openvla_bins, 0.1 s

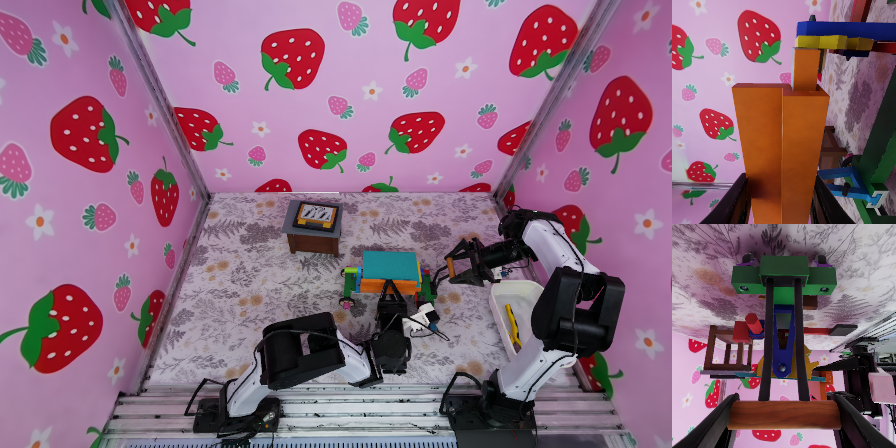R 310 119 827, -75 37 55, -7 78 -62, 68. L 136 168 803, 4 -78 62, 1 62 78, 41. Camera 885, -1 -64 -77

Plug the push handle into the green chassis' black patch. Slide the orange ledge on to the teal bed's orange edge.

128 128 128 128 128 128 73 128 128 128 128 128 128 103
